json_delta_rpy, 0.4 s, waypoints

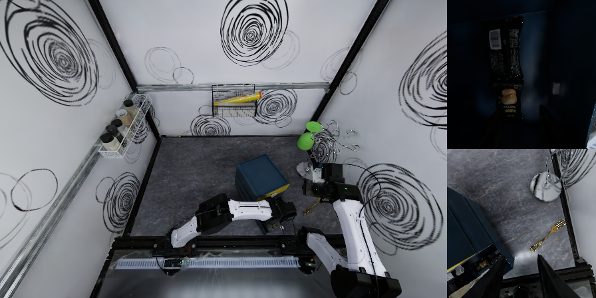R 207 -341 201, 48 -8 -87, -18 -98 0, 51. L 108 -157 37, 14 -15 -98, -91 -41 -7, 57. Camera -129 73 893, 65 -1 -76, -1 -100 0

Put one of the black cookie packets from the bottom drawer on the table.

{"right": {"position": {"x": 0.0, "y": 0.0, "z": 0.1}, "grip": 0.56}, "left": {"position": {"x": 18.5, "y": 3.3, "z": -16.6}, "rotation": {"roll": 0.4, "pitch": -1.5, "yaw": 0.4}, "grip": 0.63}}
